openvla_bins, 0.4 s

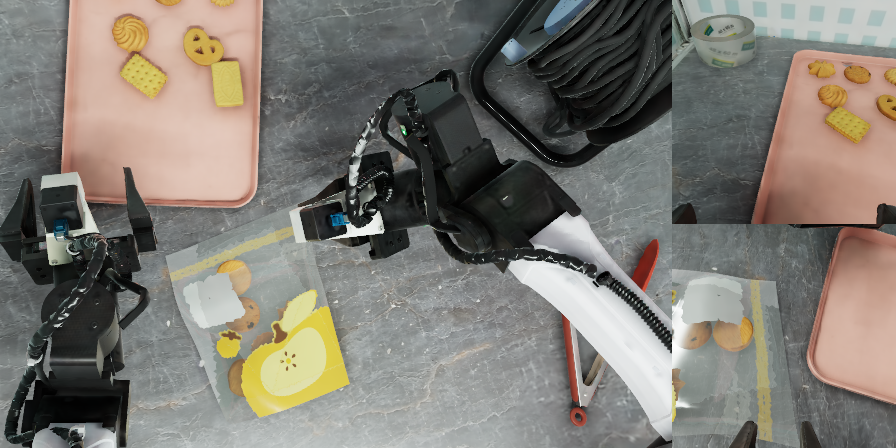R -23 -7 767, -83 15 53, -22 -97 -7, 24. L -262 -37 735, -21 -89 40, 97 -13 21, 92. Camera 854, 20 -8 -98

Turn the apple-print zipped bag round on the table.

115 127 127 127 130 115 65 128 128 128 128 128 128 255
